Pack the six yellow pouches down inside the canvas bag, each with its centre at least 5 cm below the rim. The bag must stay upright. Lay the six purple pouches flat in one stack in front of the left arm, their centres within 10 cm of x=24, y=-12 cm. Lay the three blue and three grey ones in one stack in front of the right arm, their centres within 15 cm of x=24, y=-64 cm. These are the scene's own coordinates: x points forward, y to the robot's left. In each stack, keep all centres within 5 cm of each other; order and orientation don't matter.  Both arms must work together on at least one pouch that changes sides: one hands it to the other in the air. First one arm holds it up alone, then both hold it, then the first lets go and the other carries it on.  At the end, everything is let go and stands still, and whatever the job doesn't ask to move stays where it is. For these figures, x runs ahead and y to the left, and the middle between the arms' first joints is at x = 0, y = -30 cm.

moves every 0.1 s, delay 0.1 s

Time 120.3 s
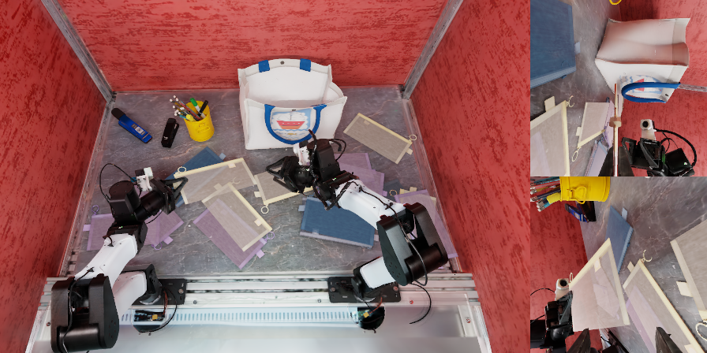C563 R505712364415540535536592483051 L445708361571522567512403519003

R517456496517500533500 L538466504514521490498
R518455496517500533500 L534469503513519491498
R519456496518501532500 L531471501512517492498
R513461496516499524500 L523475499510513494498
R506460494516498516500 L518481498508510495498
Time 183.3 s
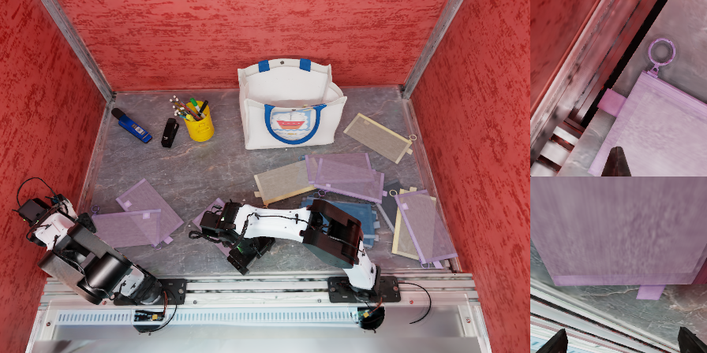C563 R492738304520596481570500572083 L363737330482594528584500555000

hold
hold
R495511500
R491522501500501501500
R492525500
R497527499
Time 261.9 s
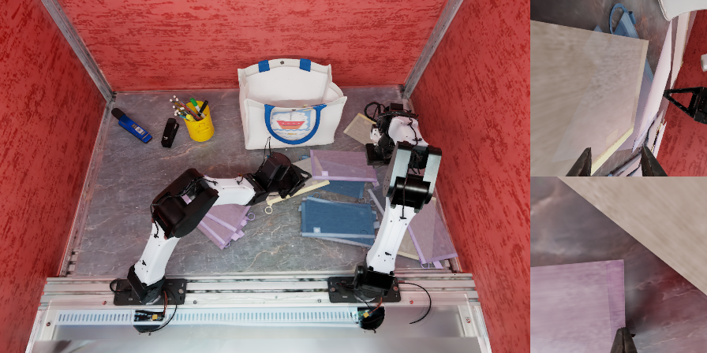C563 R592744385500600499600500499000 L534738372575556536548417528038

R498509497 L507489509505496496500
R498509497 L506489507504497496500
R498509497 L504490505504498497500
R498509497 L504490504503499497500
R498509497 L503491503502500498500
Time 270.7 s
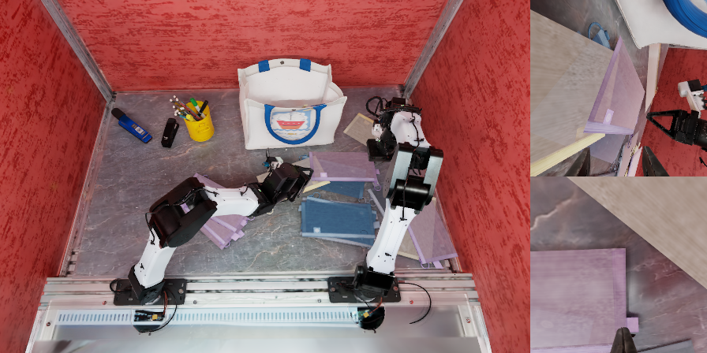C563 R592738385500600499600500498000 L535729372565550558535413535039

L497513498
L497512498
L498510499
L498509500
L499508500
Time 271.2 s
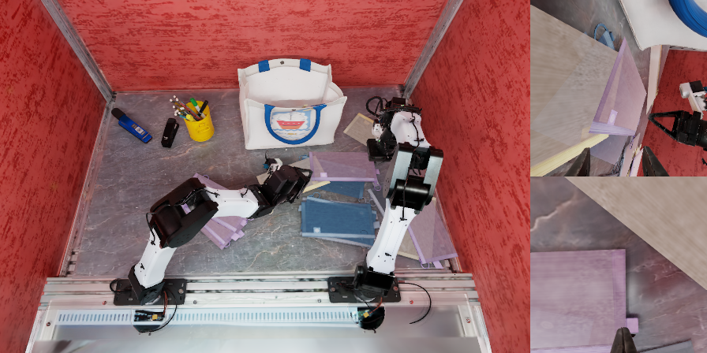C563 R592738385500600499600500498000 L534731371564550559535413535039

L499505500
hold
hold
hold
R499508500 L499499503
R498516500 L497498505500501501500
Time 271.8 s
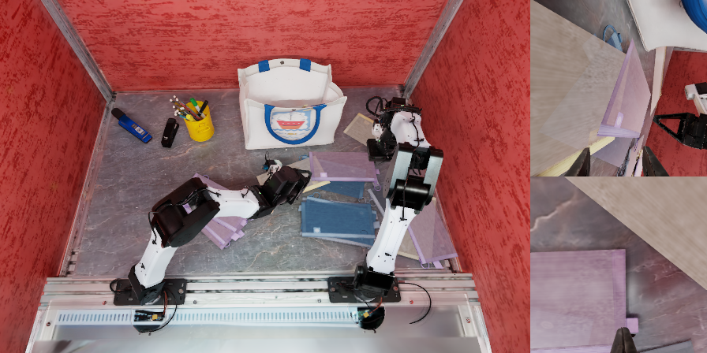C563 R592739385500600499600500498000 L534733371563551559536414536039

R498516499 L497498505
R499513501 L502500505
R499507503 L505502508
R499503504 L508503510
R499502503 L509501511
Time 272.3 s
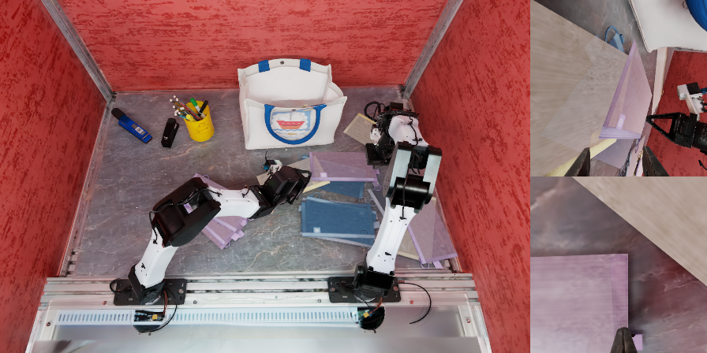C563 R592744385500600499600500498000 L534734372563551559536414536039

R499501502 L507498508
R498501501 L504496506
R498504500 L502496504
R498506499 L502496504
R499509498 L502496504
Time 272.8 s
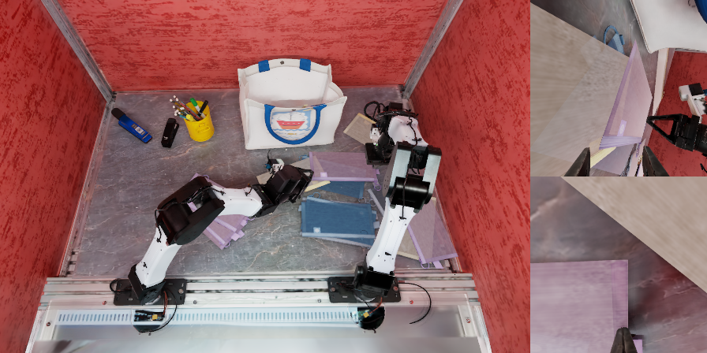C563 R592744385500600499600500499000 L536735373563551558536414536039

R499510498 L502497503
R499511497 L501499502
R499511496
R499511497
R499511497
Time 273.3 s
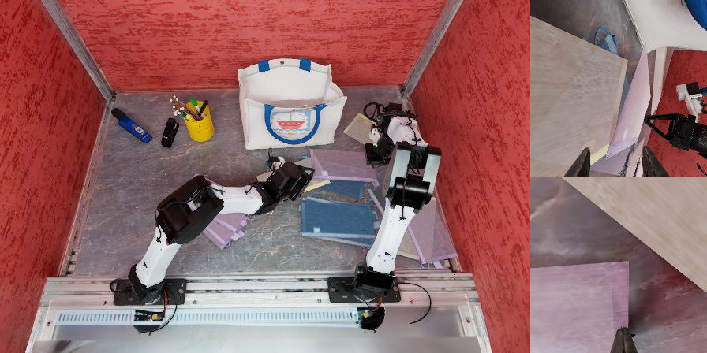C563 R592744385500600500600500499000 L536734374564551558537414535039

R499511496
R499511496
R499511497
R499511497
R499511497
R499511497
R499511496
R499511496
R499511497
R499511497
R499511496 L501506501
R499511496 L501513502500500499500
R499511496 L503512504
R499511496 L505506505
R499511497 L507500507
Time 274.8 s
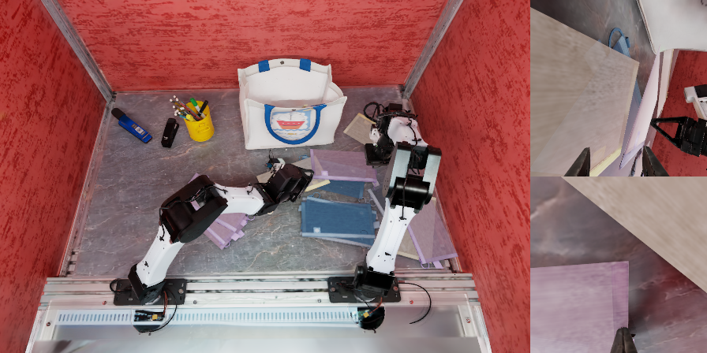C563 R592744385500600500600500499000 L537737375563551558537414535039

R499511497 L508500507
R499511496 L510501508
R499511497 L511501509
R499511496 L515502512
R499511496 L517504514
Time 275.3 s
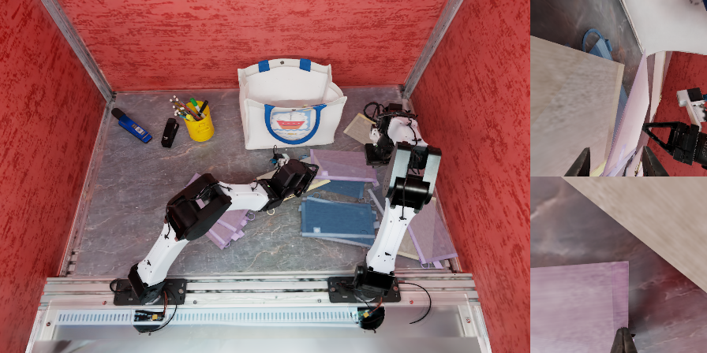C563 R592744385500600500600500499000 L542735380564549559535413534039

R499511497 L511503509
R498511496 L506501503
R498511496 L500502497499501501478
R498511496 L498504496499501501478
R498511496 L498504496500501500471
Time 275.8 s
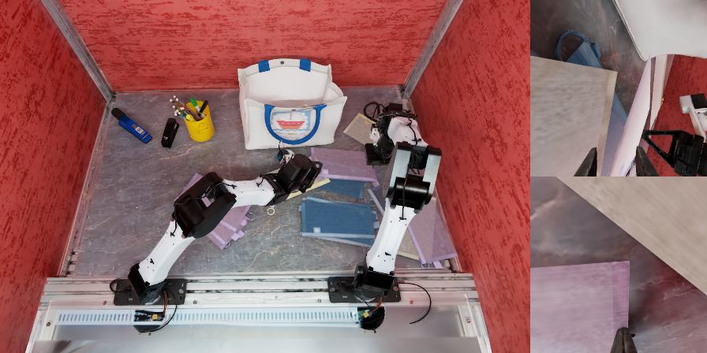C563 R592744385501600501600499498000 L545737383564551558537414535020

R498511495 L497507494499501500480
R495505494497501502500 L495513490496500501485
R492504489494501504500 L491528483491501507494
R495491488494501505500 L490525483491501508500
R497477487494501505500 L491515485493501506500
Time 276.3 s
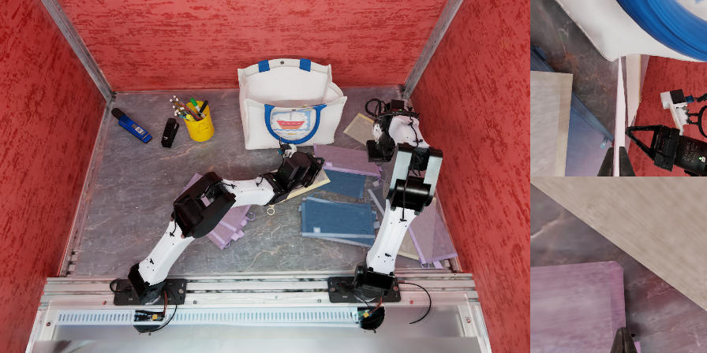C563 R594741387504600505600496498000 L547729385567540562528408528004

R500466487494501505500 L494497490496501504500
R503457492497501503500 L498480493500502501497
R503465495 L497474493
R503477494 L498472492
R501486493 L499471492500502501497
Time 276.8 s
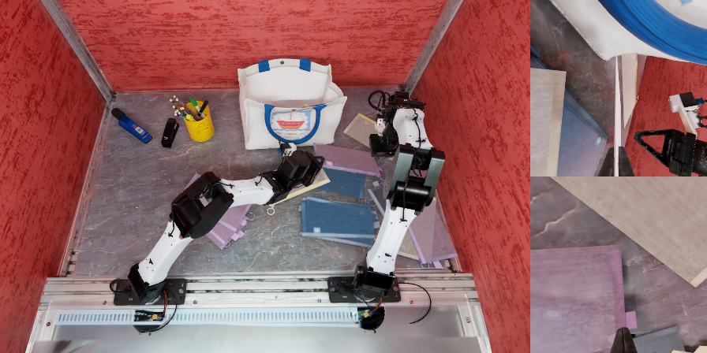C563 R593732386502600500600498497000 L546726385567540562528408529003

R501487495 L500471493
R502487498 L500470494
R502487500 L501468495502501498497
R502488501 L502466495503501497497
R501489502 L502464495503501497497
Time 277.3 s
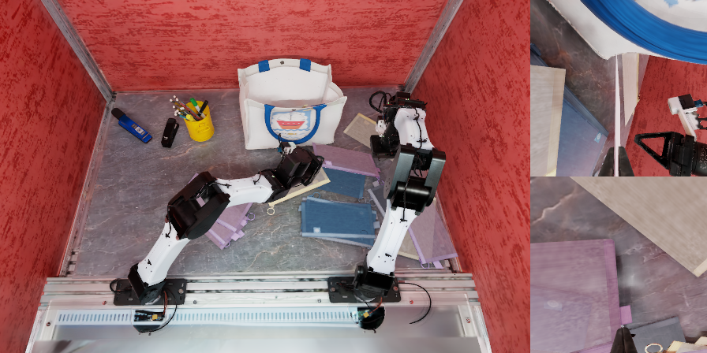C563 R593731384500600498600499497000 L546725384567543561531410530003

R500491501 L502462496503502496497
R500493501 L502462496503502496497
R500494502 L503464496504502495497
R501497501 L504466496504501495498
L503468496504501496498
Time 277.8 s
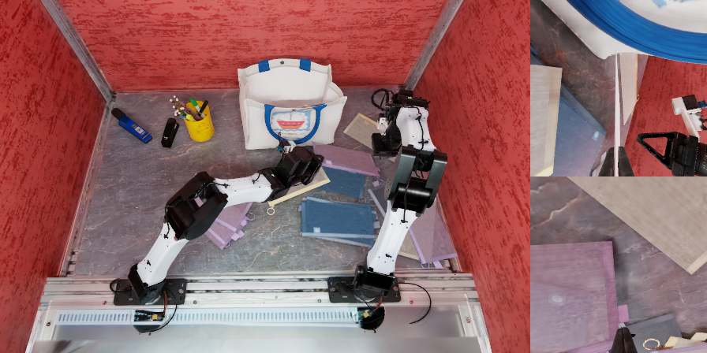C563 R593729384500600500600500497000 L545723384566543561531410530003

L503468497504501496498
L503468497503501496498
L503471497503501495498
L503479498502501497498
L502492498
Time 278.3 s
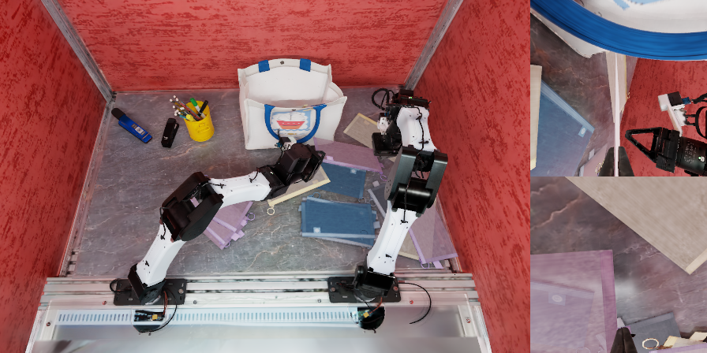C563 R593729384500600500600500497000 L546715384568539562528408527003

L502502498
L502503499
L502503499
L501503499
L501503500
L500503500
L500503501
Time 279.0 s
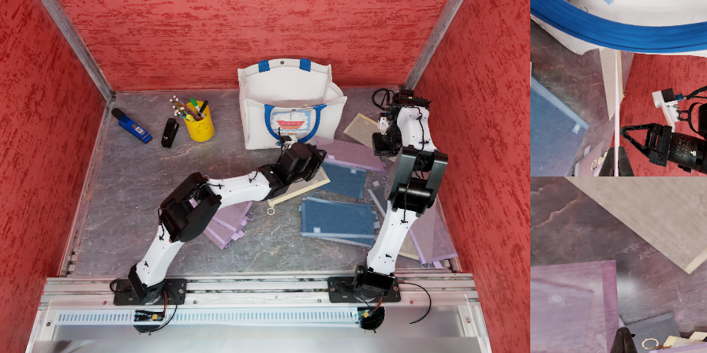C563 R594729384500600500600500497000 L546714383568539562528408527003

L500503501
L500503501
L500503501
R492499498500500505500 L486502496500502500498
R486496496500500510500 L472501491500505500498
R486495496500500510500 L472501490500505500498
R483495494500501512514 L467492490501506499498
R480496492500501515508 L465484489504507497498
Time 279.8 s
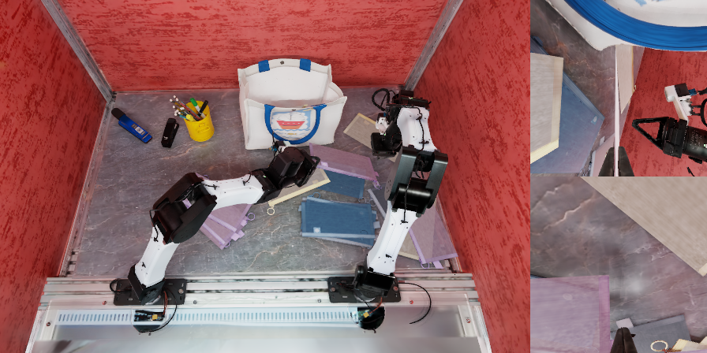C563 R590729384493600501600507497002 L539718380570541558530409528003

R477497490500502517505 L459486482503509498498
R481498492500501514500 L470489486503508499498
R480498493501501515507 L471490487503509499498
R478499493501502516507 L468493485503510499498
R476499492501502518505 L458498480502511500498
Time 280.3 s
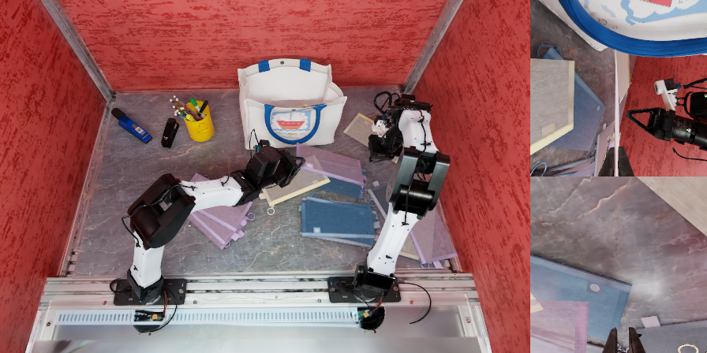C563 R584729381476597501597524495012 L526714375576540552531408525003

R481498496502502514500 L468496485502508500498
R481497498503502514508 L469493485503509499498
R480497498504502515508 L468494483503510499498
R478498497504503518500 L459498480502512500498
R483498499503502514500 L467498486502509501498
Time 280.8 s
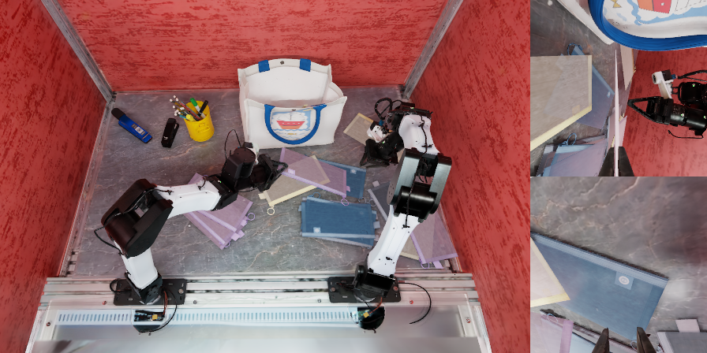C563 R577730378460592502591540493021 L512713370580539545533408522003

R482497500504502515508 L468498485502510500498
R481497500504502516508 L466501482502511501498
R478498497504503518500 L458505477500512502498
R483497499504503514500 L467504483500509502498
R483496499504503515508 L467505482500511502498
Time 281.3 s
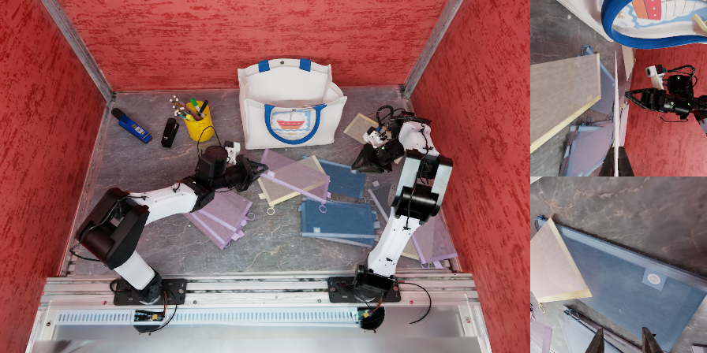C563 R570732375446584505583554490028 L497710369584537540533407517003

R482495500505503516508 L465509479499512502498
R480496498505504518500 L457513476498513503498
R484496500504503515500 L466512480497510503498
R485495501504503515500 L468510479498512503498
R485495501505504516500 L465511477497513502498
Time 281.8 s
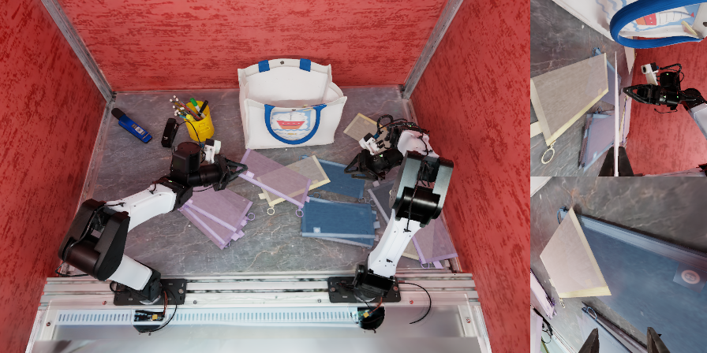C563 R565732373434575509574567489036 L484709367587536534534407512003

R482498497504504518500 L458512476497515502498
R486497498504503515500 L466512478496512502498
R487498501505504515500 L469512475496513502498
R487500502506504517500 L468509476496514501498
R485505498505505519500 L461504478497515500498
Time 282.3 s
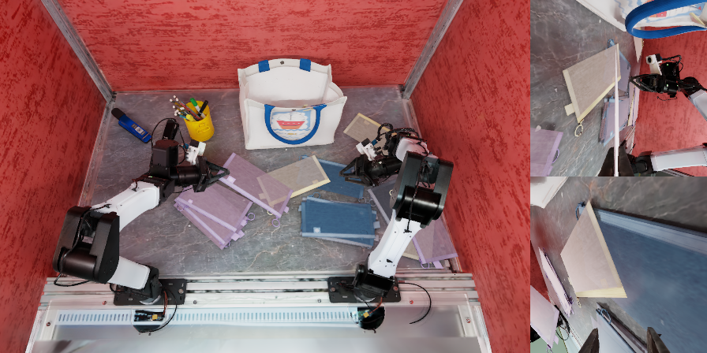C563 R560734370423563513561578487036 L469711364589540524538408510003

R488502501505504515500 L470502482498512499498
R492500504504503511500 L472507479496513498498
R496498507503502507500 L470514476493514498498
R498498505501501506500 L462514478493514498498
R498499503500501505500 L470509478494511497498
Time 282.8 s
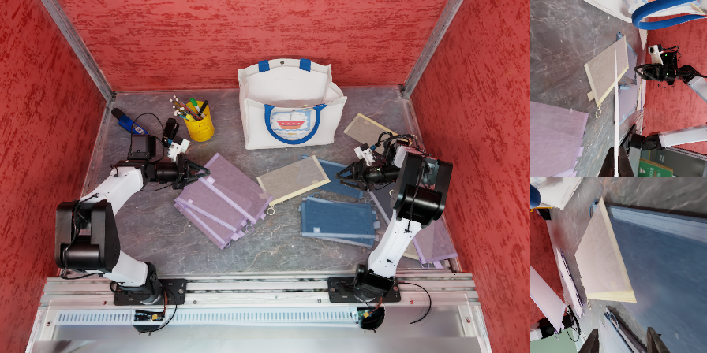C563 R558735370418555518554584490036 L453711366589542517542409503003

R498500502499501505500 L474508473494512496498
R499501501499501504500 L473507472493513495498
R499502501 L478505477493511494498
L481505479493508494498
L488504475492508495498
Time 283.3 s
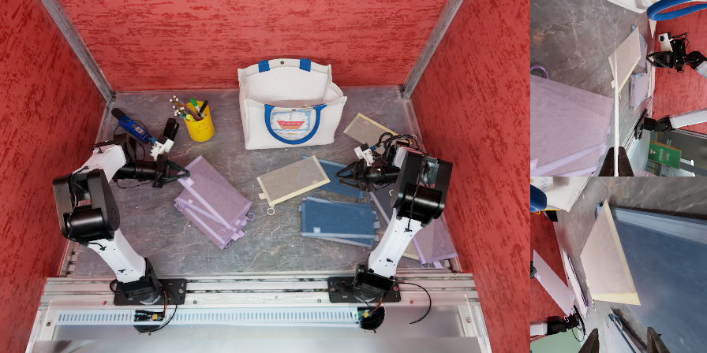C563 R557734370416551519550586489036 L440715365590542509543410498003

L495508479492506495498
L498514482492504496498
L501515483491502496498
L503514484491501496498
L499522484490500496514
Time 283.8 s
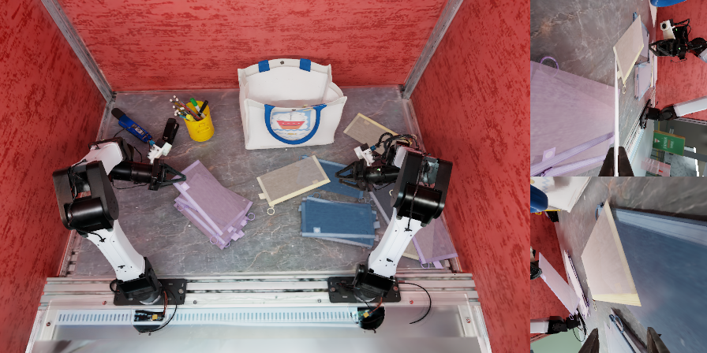C563 R557734370416551519550586489036 L438719363591542503542409493004

L496528485490500497513
L494531486490500498510
L495527485491500498500
L497522485492500498508
L499518485492500498508
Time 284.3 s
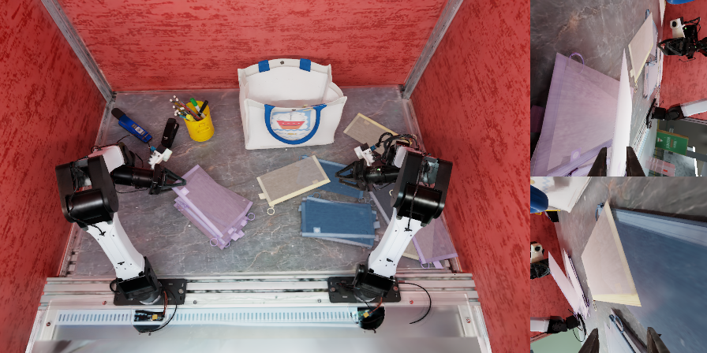C563 R557734370416551519550586489036 L436727363590543503543410495018

L500517485492499498500
L500515485491499498500
L501513484491499498500
L502513485490499497500
L504513483489500497500
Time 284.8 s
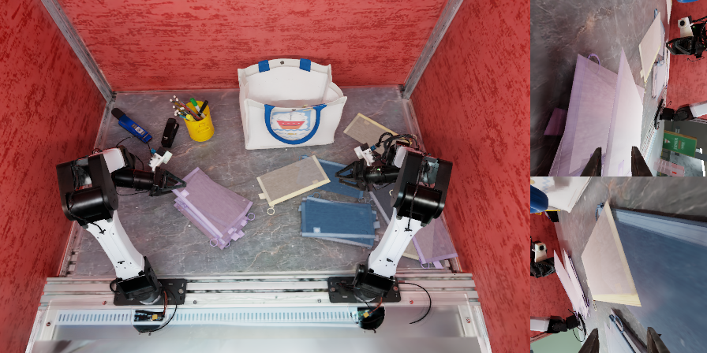C563 R557734370416551519550586489036 L435731364589545504545411492022

L505513483489500496500
L505511483489500496500
L505508482489500496500
L505506482489499496500
L505505482489499496500
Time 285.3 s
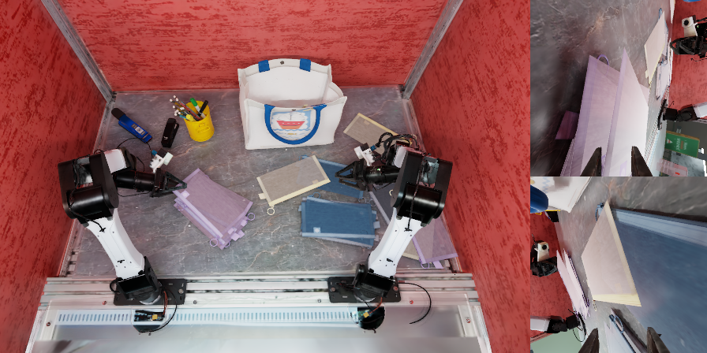C563 R557734370416551519550586489036 L435733364589545504545411492022

L505504482489499496500
L505503483489500496500
L505502485490500496500
L504500489492500497500
L503499492495500498500
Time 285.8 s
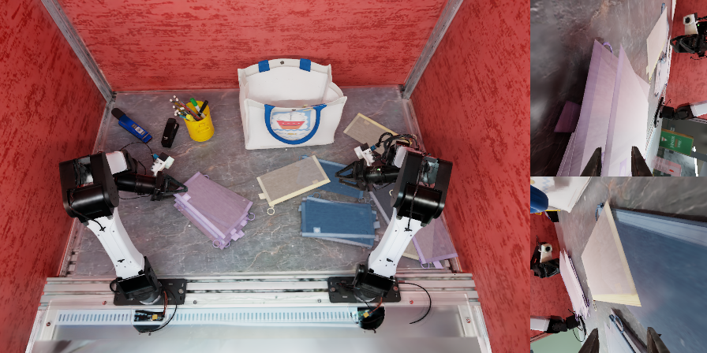C563 R557734370416551519550586489036 L436735360590543500543410499022

L501498497
L501498499
hold
hold
hold
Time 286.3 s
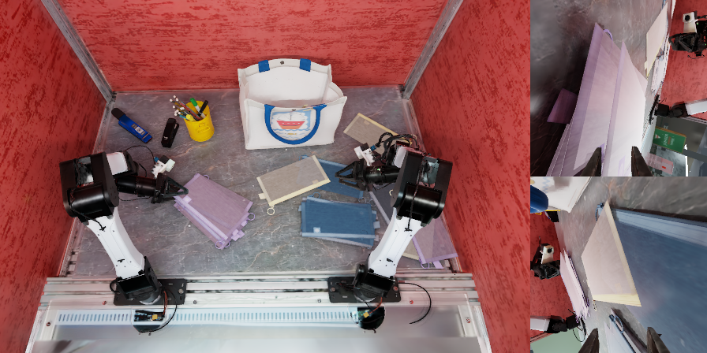C563 R557734370416551519550586489036 L436734359591542499543409501022

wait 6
L499499502501499507509
L498498501500499515509
L485497501501499522507
L473496503502499527500
L461493503501499521500
L454489503500499515500
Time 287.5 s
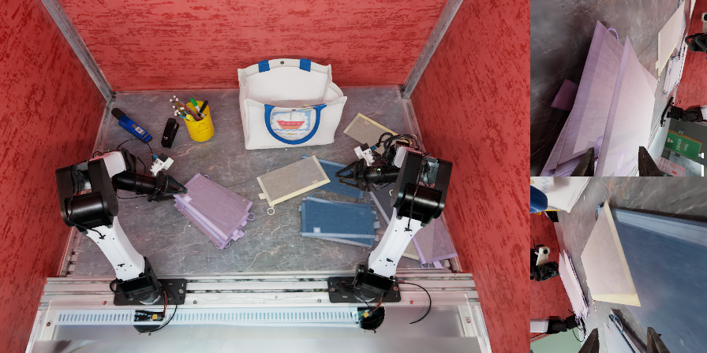C563 R557734370416551519550586489036 L433732359582558500558418501033

L463489502500499510500
L492487499498500511500
L519486497495501513500
L522486498497501512500
L525489503498497514495
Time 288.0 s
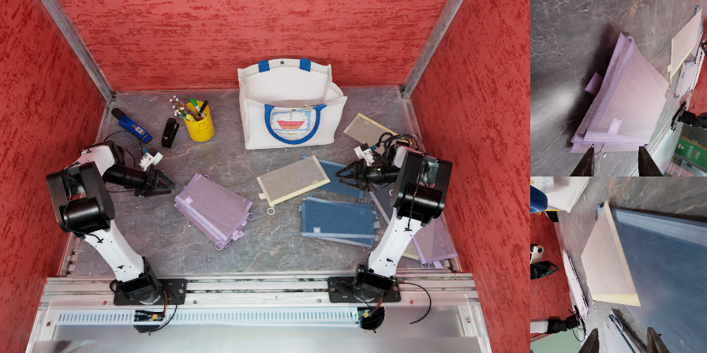C563 R557734370416551519550586489036 L431727360575566499566425501033

L526498506498493516495
L532503508497491519500
L525502510500493516500
L522502515501490516492
L522505517501488517492
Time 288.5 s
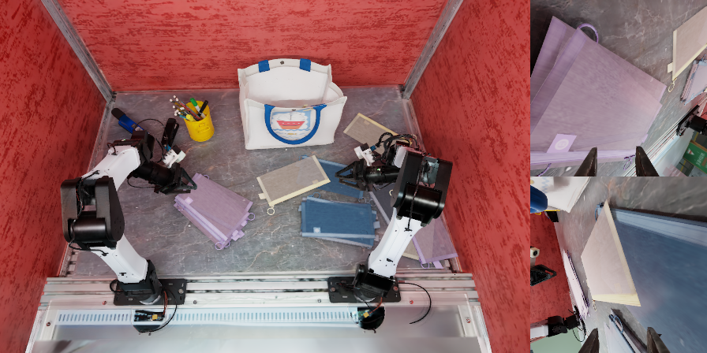C563 R557734370416551519550586489036 L444726360565576497576435506025

L530507516501489519500
L524504514503491516500
L522502517504489516492
L523502521505487517492
L531502522506488518495
